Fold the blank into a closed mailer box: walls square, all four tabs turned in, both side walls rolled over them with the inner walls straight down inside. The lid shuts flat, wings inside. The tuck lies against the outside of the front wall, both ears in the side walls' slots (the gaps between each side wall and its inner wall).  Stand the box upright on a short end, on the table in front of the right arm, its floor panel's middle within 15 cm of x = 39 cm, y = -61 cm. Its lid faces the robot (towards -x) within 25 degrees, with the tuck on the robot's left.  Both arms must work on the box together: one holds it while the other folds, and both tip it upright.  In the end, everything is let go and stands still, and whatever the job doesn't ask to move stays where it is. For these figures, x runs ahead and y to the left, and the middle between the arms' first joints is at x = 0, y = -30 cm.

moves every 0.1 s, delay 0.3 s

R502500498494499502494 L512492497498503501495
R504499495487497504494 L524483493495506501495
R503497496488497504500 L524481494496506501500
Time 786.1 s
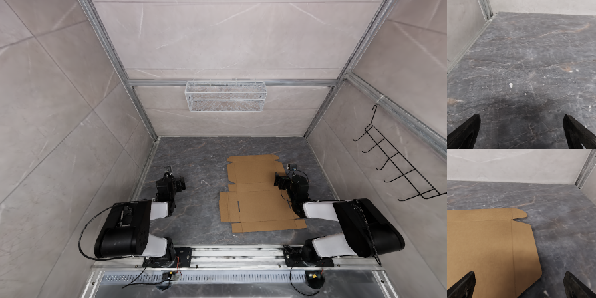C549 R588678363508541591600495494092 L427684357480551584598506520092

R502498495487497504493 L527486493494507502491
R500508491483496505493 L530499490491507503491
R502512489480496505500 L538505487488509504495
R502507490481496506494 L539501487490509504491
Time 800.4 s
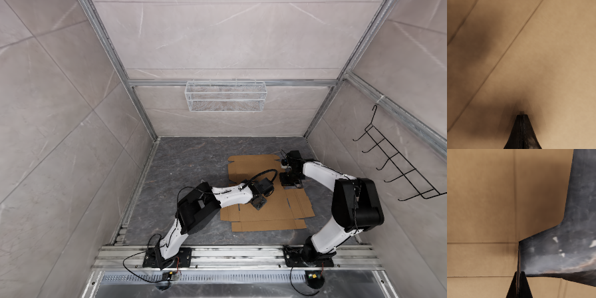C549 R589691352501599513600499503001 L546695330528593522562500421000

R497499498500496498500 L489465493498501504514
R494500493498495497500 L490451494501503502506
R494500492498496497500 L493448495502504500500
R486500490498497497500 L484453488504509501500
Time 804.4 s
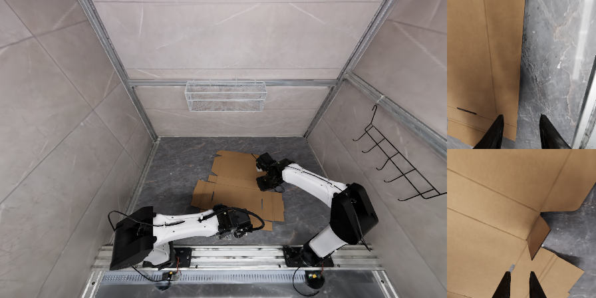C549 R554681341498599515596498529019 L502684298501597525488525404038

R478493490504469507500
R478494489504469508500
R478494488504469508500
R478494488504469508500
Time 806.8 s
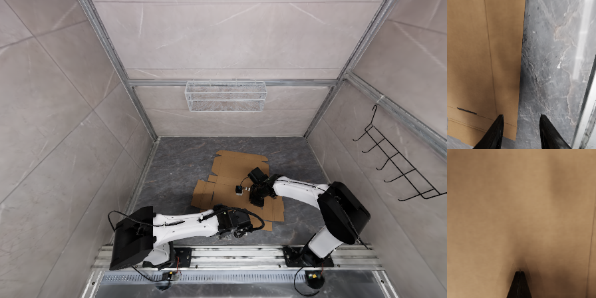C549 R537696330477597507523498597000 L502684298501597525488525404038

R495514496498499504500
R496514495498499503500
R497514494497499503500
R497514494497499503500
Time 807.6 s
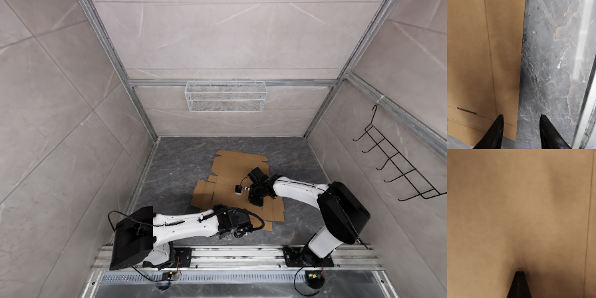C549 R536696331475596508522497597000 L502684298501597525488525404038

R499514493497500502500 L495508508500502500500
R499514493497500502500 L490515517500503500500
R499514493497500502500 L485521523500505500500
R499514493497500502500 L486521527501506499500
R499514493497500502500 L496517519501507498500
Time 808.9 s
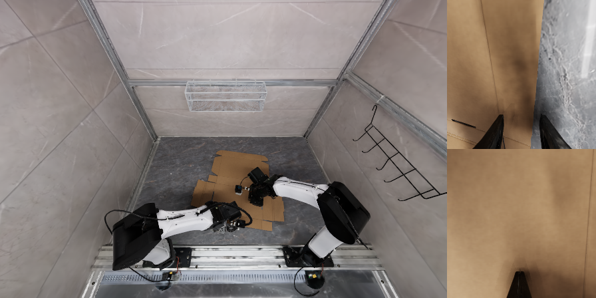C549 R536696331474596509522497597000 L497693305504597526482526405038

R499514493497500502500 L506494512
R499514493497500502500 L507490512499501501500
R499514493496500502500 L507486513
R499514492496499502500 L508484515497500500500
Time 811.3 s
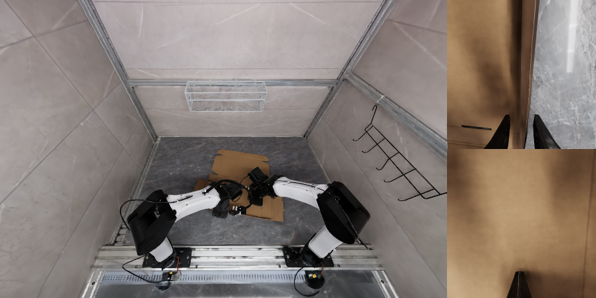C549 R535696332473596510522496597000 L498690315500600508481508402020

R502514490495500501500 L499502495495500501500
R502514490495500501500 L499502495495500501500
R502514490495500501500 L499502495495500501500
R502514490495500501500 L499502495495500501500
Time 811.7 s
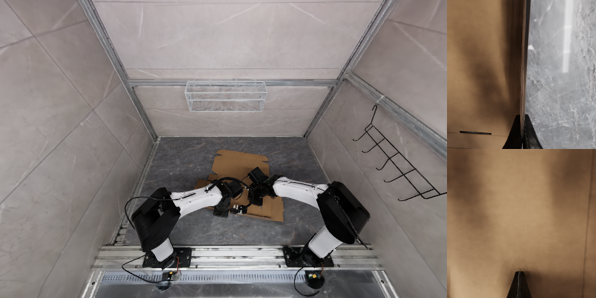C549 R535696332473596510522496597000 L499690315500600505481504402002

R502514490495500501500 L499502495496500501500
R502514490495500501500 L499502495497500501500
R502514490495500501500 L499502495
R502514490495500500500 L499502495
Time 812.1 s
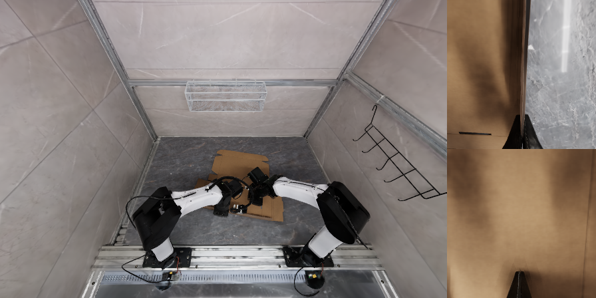C549 R535696332473596510522496597000 L499690315500600503481503402002

R502514490495500501500 L499502496
R502514490495500501500 L499502496
R502514490495500500500 L499502497
R502514490495500500500 L498502497
R502514490495500500500 L498502497
R502514490495500500500 L498502497
R502514490495500500500 L499502497
R502514490495500500500 L499501497
R502514490495500500500 L498501497
R502499490495500500500 L499502497499500501522
R502484490495500500500 L499501497499500501522
R502470491496500501500 L499501500500500501515
R499467494497500502500 L502497509505500499500
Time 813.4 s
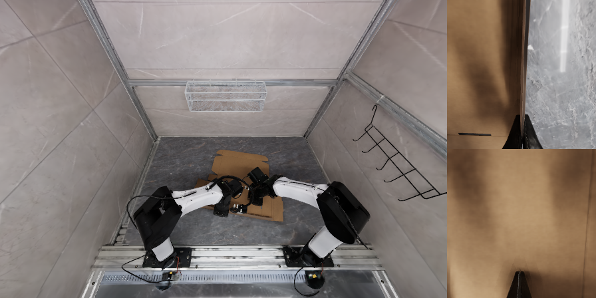C549 R535696332473596510522496597000 L499690315499600501481501402004

R499472513503500500500 L503488512507500498500
R501483528506500497500 L503480512507500498500
R505492539508501493500 L503473511506500498500
R506499531505501494500 L504472512507500498500
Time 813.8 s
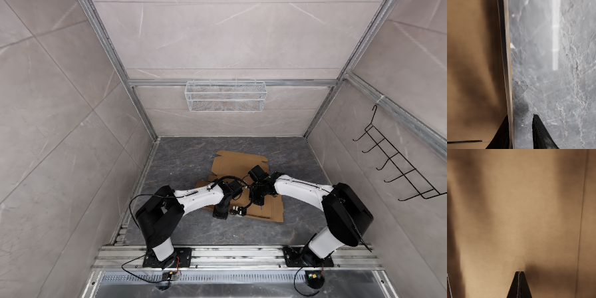C549 R536691330475597507522499598000 L498692311497600494481494402022

R509500533506502493500 L505468513507500498508
R509499537507501493500 L503468511507500498508
R508498546509501492500 L503465511506500498505
R506498538508501494500 L502469510507500498500
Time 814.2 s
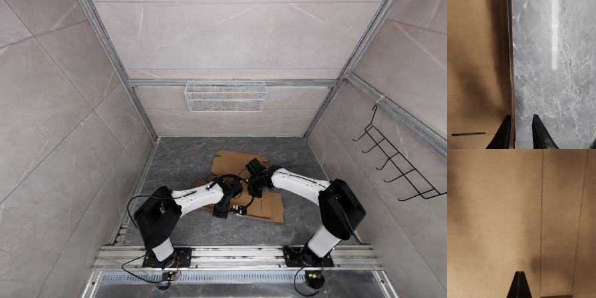C549 R536688340482597514521490597000 L498688311497600494481494402024

R508498538508501493500 L500476516506494497500
R508498540508501492500 L498484521505489497500
R508498548509502492500 L497487526505485496500
R509499539508502494500 L499487525505487495500
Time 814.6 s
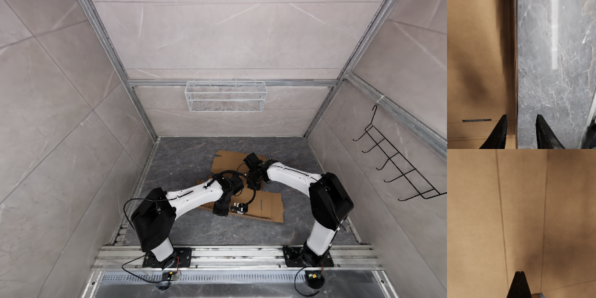C549 R538688351491597521520481596000 L498682312497600495482494402030

R510499537508502493500 L500489525505486495500
R510499540508502492500 L501490525504485494500
R508498549510502491500 L501490529504483494500
R509499539508502493500 L502491527505486494500
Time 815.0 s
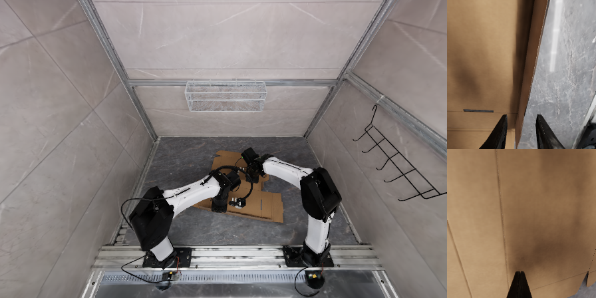C549 R539688363499596529519472594000 L496681315498600494493494400030

R510510526506501495500 L501492530504483494500
R508521516504501497500 L500493534504479493500
R504524513 L499493540504474492500
R504525509 L498493543504472492500
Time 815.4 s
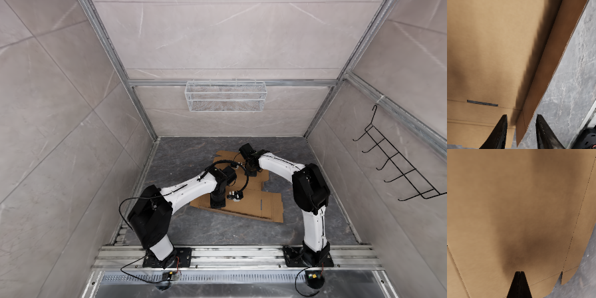C549 R540689375508593536517463591000 L494680319502600494507494400030

R504523506 L499493543504472492506
R503519506501501503500 L499493544504472492505
R502515506501501503500 L498493544504472492500
R503515503 L498493544504471492500
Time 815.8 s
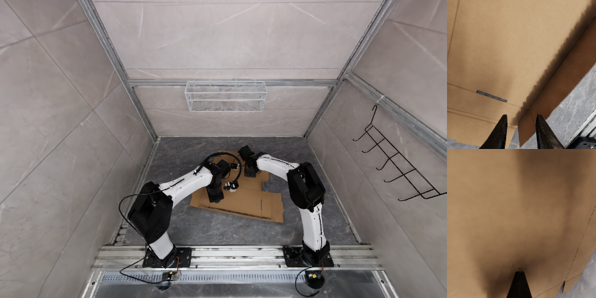C549 R541695377511592538515461591000 L491680327507599493531491405032

R504515501 L497493544504471492500
R505514500 L497493544504471493500
R505514499498501502500 L496492545504471493500
R505514499498501501500 L496492546505471493500
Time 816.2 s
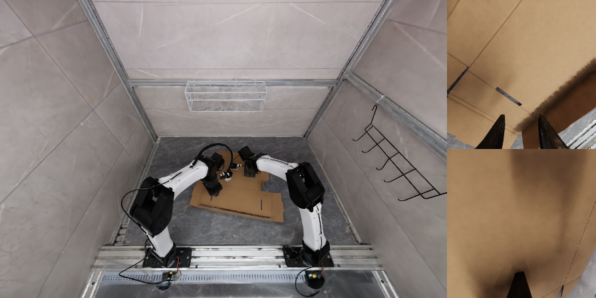C549 R541695379510591541515458590000 L489680336514599494556487418036

R505514498497501501500 L495492546505471493505
R505514496496501500500 L494492546505471493505
R505514495496501500500 L493492547504470493500
R505514494496501500500 L493492547504470493500
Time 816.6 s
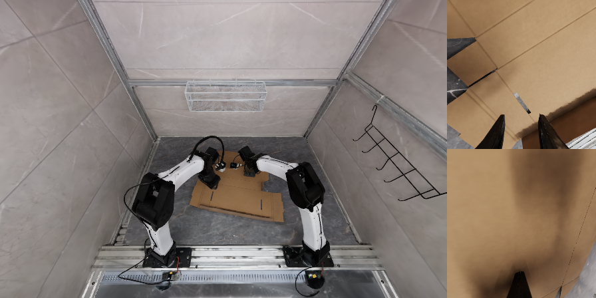C549 R541695380510590542516457589000 L486680344520598497576483437036

R505514494496501500500 L492492547505470494500
R505514494496501500500 L493492544505472494500
R505514494496501500500 L495491538505478496500
R506514494496501500500 L497497530506486497500
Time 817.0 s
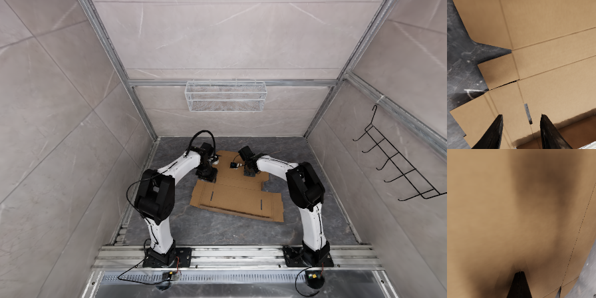C549 R541695380509590543516456589000 L483680353524597500590478462040

R505514494496501500500 L498502524507492498500
R505514494495501500500 L498505520507495499500
R506514493495501499500 L497508517506497500500
R506514493495501499500 L496509516505497500500
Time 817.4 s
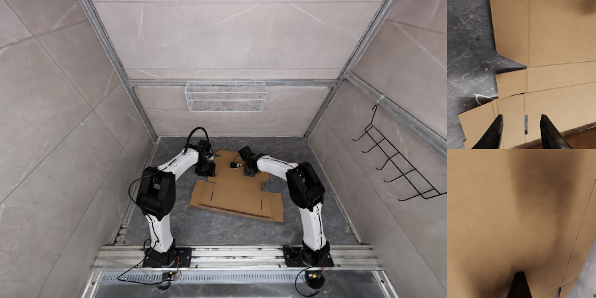C549 R541695380509590543516456588000 L482680359527596505595474480040

R505514493495501499500 L496510515505498500500
R505513493495501500500 L496509515506498500500
R506514493495501499500 L496508515506498500500
R505514493495501499500 L496505516506498500500
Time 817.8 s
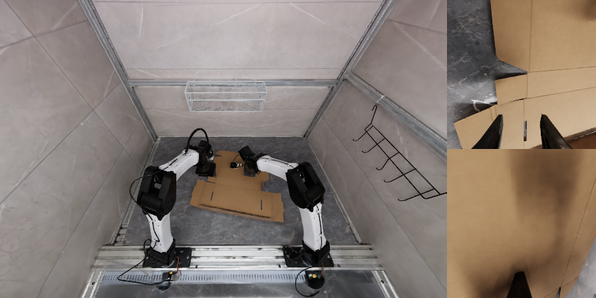C549 R541696380509590543516456588000 L483682360528596506595474482040

R506514493495501499500 L496502516506498500500
R505514493495501499500 L496500515506498501500
R505514493495500499500 L495500514505498501500
R506514493495500499500 L495500514505498501500
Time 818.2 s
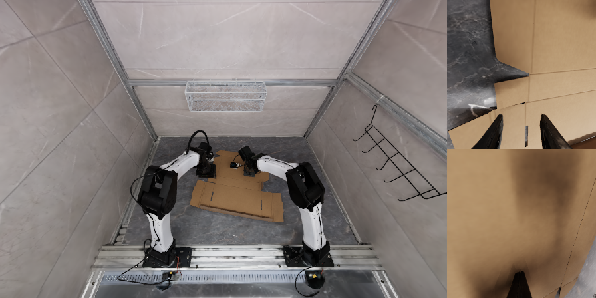C549 R541696380509590543516456588000 L483685360528596506595473482040

R506514493495501499500 L495500514505498501500
R505514493495501499500 L495500513505498501500
R506514493495501500500 L496499510504499501500
R506514493495501499500 L497499506503499501500
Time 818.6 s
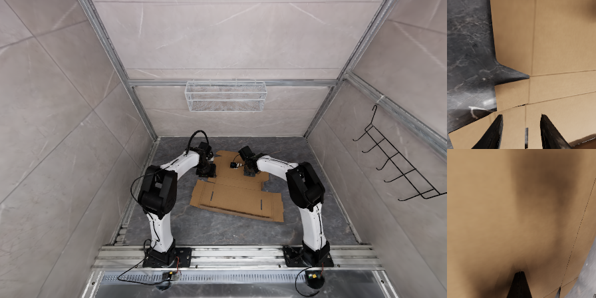C549 R541696380509590543516456588000 L483685361529596507595473482040

R505514493495501499500 L498500503
R505514493495501500500
R506514493495501500500
R506514493495501499500
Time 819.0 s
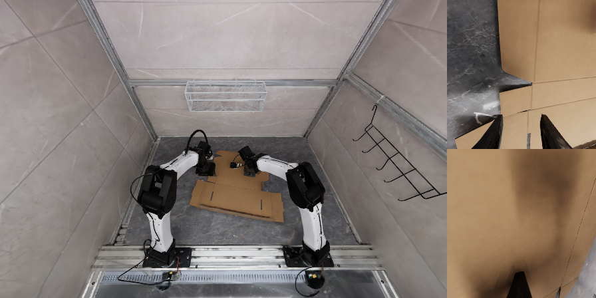C549 R541696380509590543516456588000 L482685363529595511595473482040

R505514493495501499500
R505514493495501499500
R506514493495500499500
R506514493495500499500 L495512498
R505514493495501499500 L490524497
R505514493495501500500 L491525498
R505514493495501500500 L496519502
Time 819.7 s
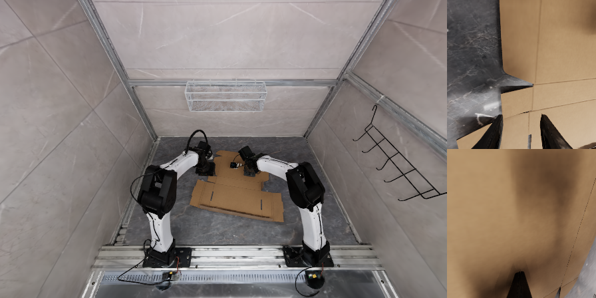C549 R541696380509590543516456588000 L482685364528595511595474483040

R506514493495501499500 L502510506503502500500
R505514493495501499500 L504507506503502500500
R506514493495501499500 L505505503
R506514493495501500500 L507504501
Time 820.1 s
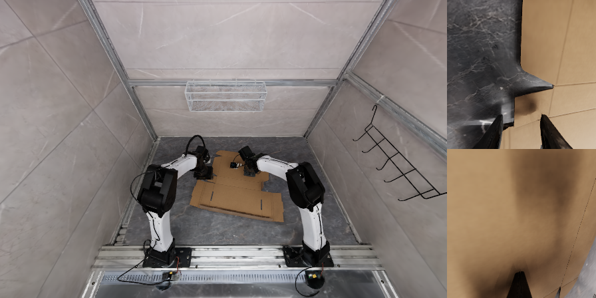C549 R541696380509590543516456588000 L478692362527596510596474485040

R505514493495500499500 L512503498
R506514493495501499500 L516502497
R506514493495501500500 L517498497
R505513493495501500500 L515494497
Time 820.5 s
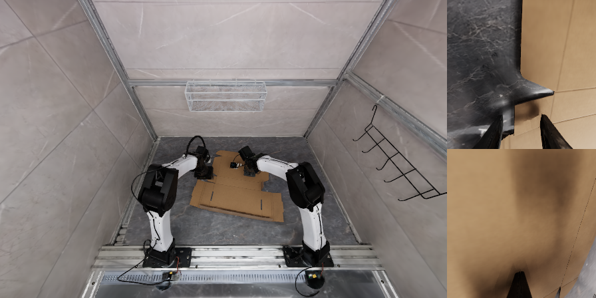C549 R541696380509590543516456588000 L478693363527595512595474485040

R505514493495501499500 L512490499
R505514493495501500500 L511487500500501501500
R506514493495501499500 L514481500501501503500
R506514493495501499500 L516478500502501505500
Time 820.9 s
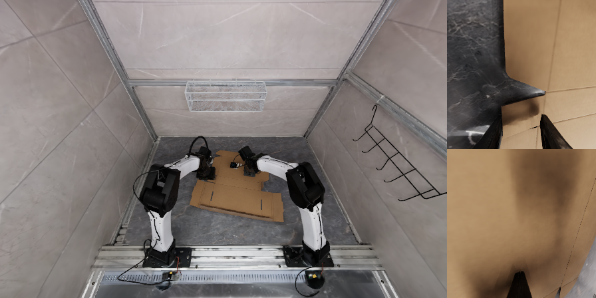C549 R541696380509590543516456588000 L481694362527596511596475484040

R506514493495501499500 L519477499502502505495
R505514493495501500500 L522477498502502504495
R505514493495500500500 L526479497502502505500
R505514493495500500500 L526483496502501507500
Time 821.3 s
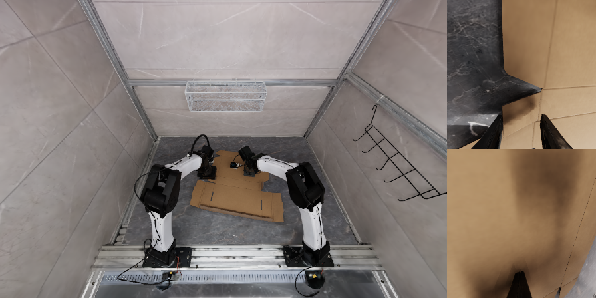C549 R541695380509590543516456588000 L482691362521597511597480485039

R505514492495500500500 L518489497502500508500
R505514492495501500500 L511495498501499509500
R505514493495501500500 L496501500500499507500
R505514492495501500500 L488501502500499505500
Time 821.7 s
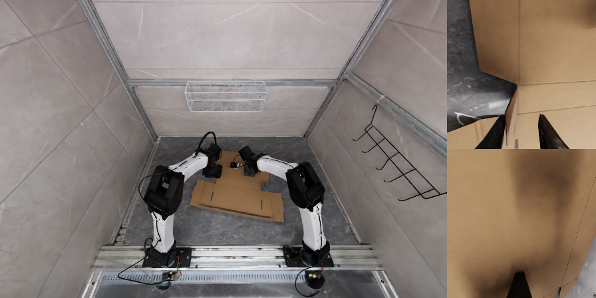C549 R541696380509590543516456588000 L490686361518597513597485482036

R505514492495500500500 L488500502
R505514492495500499500 L491503501500500502495
R505514492495500499500 L494506500500501502495
R505514493495501500500 L497508500
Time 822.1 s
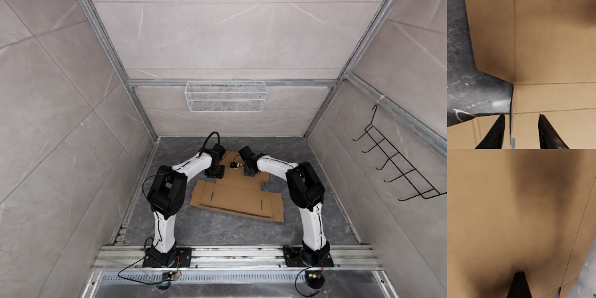C549 R541696380509590543516456588000 L491686361512598514598490483036

R505514493495501500500 L499508501
R505514493495501500500 L499510501
R505514492495500500500 L499509502
R505514492495500500500 L499508502502502506483
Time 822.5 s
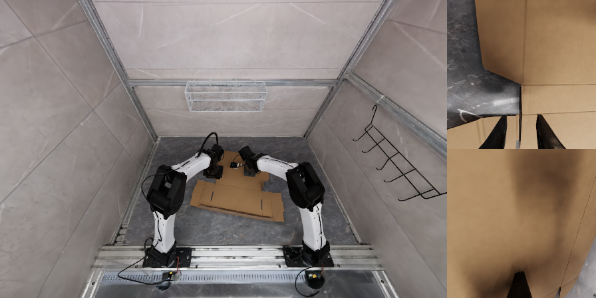C549 R541696380509590543516456588000 L489688361511598513598491484031

R505514492495501500500 L499506502502502511483
R505514492495501500500 L499503502502502510477
R505514492495501500500 L502499502502502507486
R505514492495500500500 L503495502502501503500
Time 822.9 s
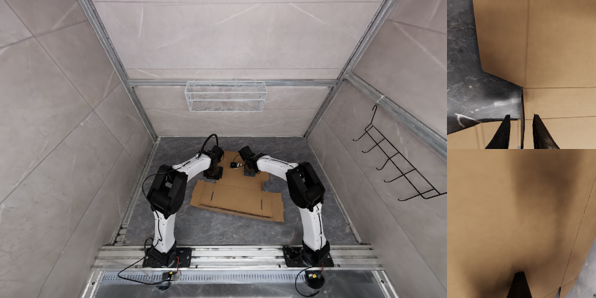C549 R541696380509590543516456588000 L488690361509599514598493484019

R505514492495500499500 L501496501
R505514492495500499500 L500496502
R505514492495501499500 L500496502
R505514492495501499500 L500496502
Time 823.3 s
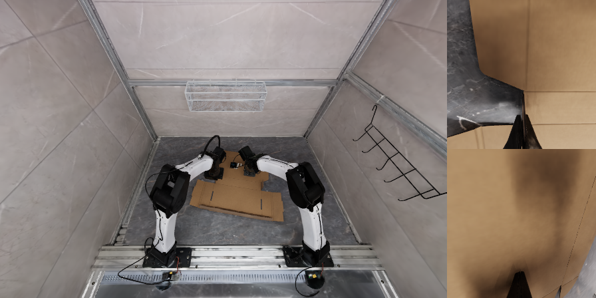C549 R541695381509590544516456588000 L488691361505599515598498483001

R505514492495501499500 L500496502
R505514492495500499500 L500496502
R505514492495500499500 L500496501
R506514492494500499500 L500496501
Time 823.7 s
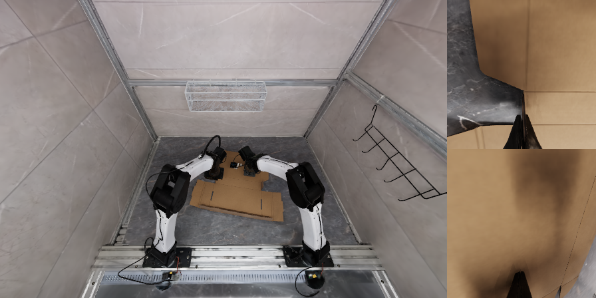C549 R541695381509590544516455588000 L488691362504599515598499482001

R506514491494501499500 L500497501
R506514491494501499500 L500497501
R505514492495501499500 L500497501
R505514492495500499500 L500498501
R505514492495500499500 L500498501
R506514491494500499500 L500498501
R506514491494501499500 L500498500
R506514491494501499500
R505514491494500499500
R505514492494500499500
R505514492495500499500
R505514492495501499500
R505514492495501499500
R506514491494501499500
R500508491494500499500
R495502491494500499500 L500499500500500501500
R495499492495500499500 L500497499507500500500
R496497492496500500500 L500496497514500499500
R497495492496500500500 L499496495520500497500
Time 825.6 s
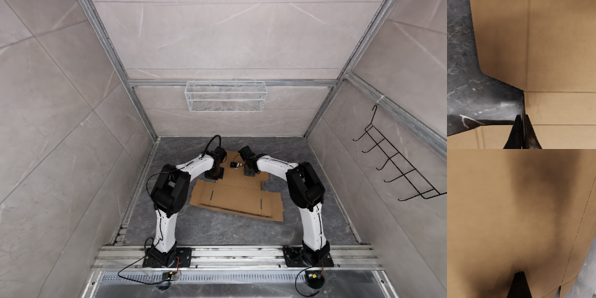C549 R541695381509590544516455588000 L488691362503599515598500482000

R497495492497500500500 L500495497523501496500
R499494491497501500500 L501496500523501496500
R499494491497501500500 L502498503523502497500
R499486488497501500500 L503499504518502498500
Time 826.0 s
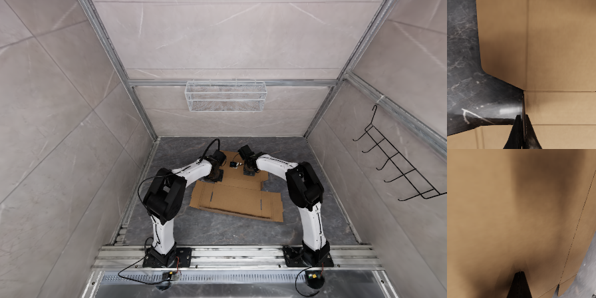C549 R540694381509590542516457589000 L487689359504596527599500484001

R499476485497501500500 L503499505515502499500
R497469473 L503498506513502500500
R494461462 L503499505513502499500
R490454457 L504498506513502498500
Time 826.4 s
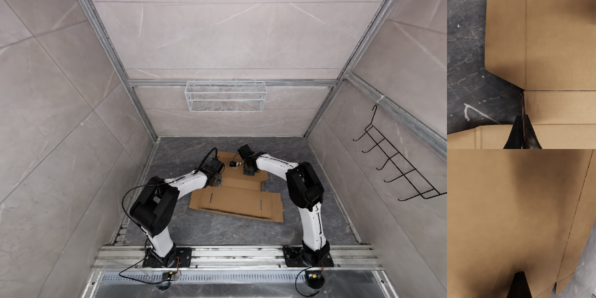C549 R540694380509590542516457589000 L487689357507590544599500485001

R488456468502501503500 L505499506511502498500
R490466470504502504500 L506499505511503498500
R494478466504502504500 L506500504511503497500
R496485462503502503500 L505501502511503497500
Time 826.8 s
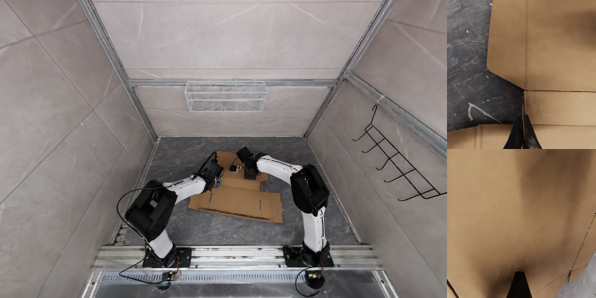C549 R539690369512593535513463592000 L486688357506585552599502485001

R491483463504502504500 L506500502512503497500
R487480467506503506500 L506500502512503497500
R488481468507503506500 L506499502512503498500
R489482467507503506500 L506499503512503498500
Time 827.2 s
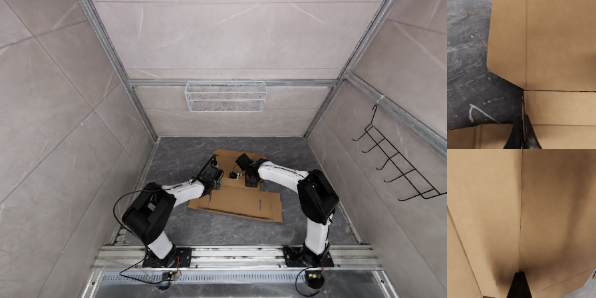C549 R540690356513594532512467594000 L485688357507581558599502485001

R489484466507503506500 L506498502513503497500
R489484469506503506500 L506499502513503497500
R489485468506503507500 L506498502513503497500
R489486467506504507500 L506497502513503497500
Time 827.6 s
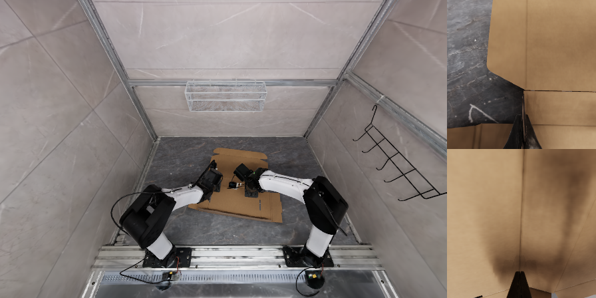C549 R539691342513594531512468594000 L485688356508575565599502485001

R490487467505504507500 L506497502513503497500
R490495481505504506500 L506497501514503497500
R491503495506504506500 L506497500515502497500
R493501503506504506500 L506498501512502497500
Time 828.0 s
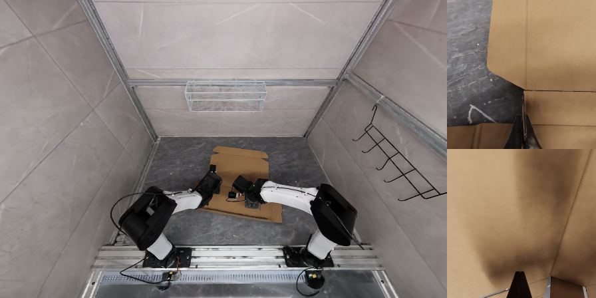C549 R538692330513594530512468594000 L485689355510569572599502485001

R491502506506503506500 L506498502509503498500
R490504506505502505500 L505499503506503498500
R490508505505501505500 L505500503505502498520
R491512503504501504500 L505500503504502498520
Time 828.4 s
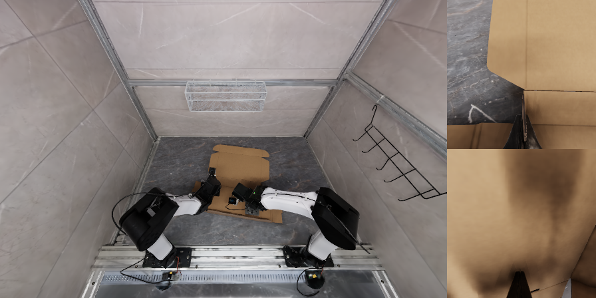C549 R538695325512594531514468594000 L485688355511561578599502485000

R492514502502501504500 L505501503503502499514
R493514502501502504500 L504505500
R492514501500502505500 L502507497491502502500
R492514500499501505500 L502504497483502503500
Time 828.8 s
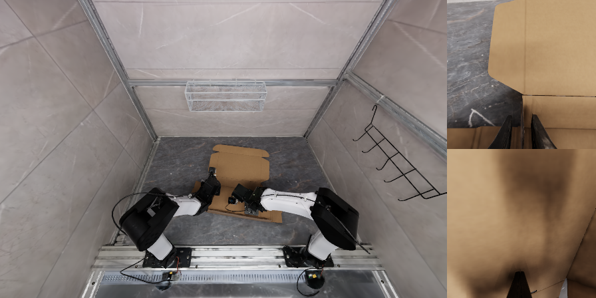C549 R537696326512593535513463592000 L486686356512558581599501485020

R493514498499501505500 L502501497476501504500
R493514498498501504500 L503496497472501503500
R493514498498501504500 L497499492469500503500
R493514497498501504500 L493504486466500504500
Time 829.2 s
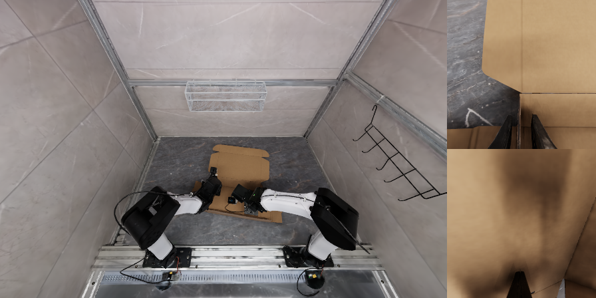C549 R537696327512592537514462591000 L487688356511563577598504483020

R493514497498501504500 L492509482464499505500
R493514497498501504500 L492512479462499506500
R493514497498501504500 L491513477461499506500
R493514497498501504500 L490510476461499506500
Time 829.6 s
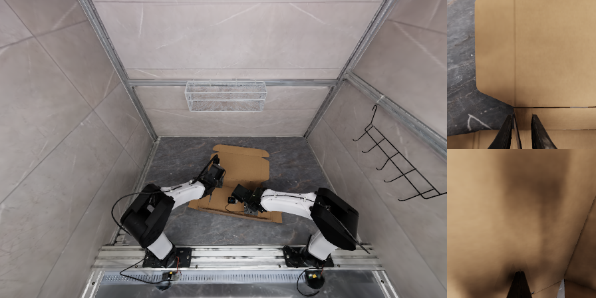C549 R537696327512592537514461591000 L489683360510578562598502482020

R493514497497501504500 L489508476470499504500
R493514496497501504500 L490506476478499503500
R493514496497501504500 L490506475485499502500
R493513496497501504500 L493502483490498501500
